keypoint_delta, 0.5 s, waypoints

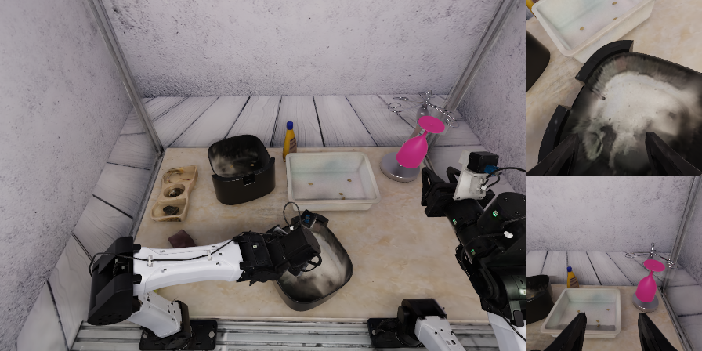R 354 460 393, -2 8 100, 100 0 2, 46. L 63 700 358, 33 71 62, 80 14 -59, 61. Camera 880, -2 76 65, 100 3 0

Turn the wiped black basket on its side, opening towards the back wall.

R499500500498500500507501499 L554499456529495439576504471
